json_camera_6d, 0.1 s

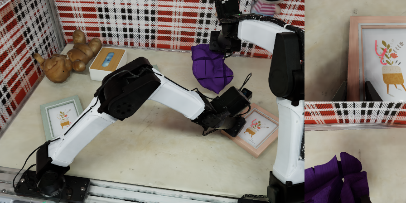R 253 -198 942, 9 4 99, 99 8 -10, 13. L 286 71 886, 56 13 82, 66 53 -53, 24. Camera 694, 0 -72 -70
{"right": {"position": [0.253, -0.198, 0.942], "rotation": [0.084, -0.996, 0.032, 0.992, 0.081, -0.097], "gripper": 0.013}, "left": {"position": [0.286, 0.071, 0.886], "rotation": [0.503, -0.838, -0.211, 0.661, 0.531, -0.531], "gripper": 0.024}}

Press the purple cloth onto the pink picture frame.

{"right": {"position": [0.253, -0.200, 0.938], "rotation": [0.086, -0.996, 0.023, 0.992, 0.084, -0.095], "gripper": 0.000}, "left": {"position": [0.285, 0.072, 0.885], "rotation": [0.502, -0.840, -0.206, 0.664, 0.527, -0.531], "gripper": 0.053}}
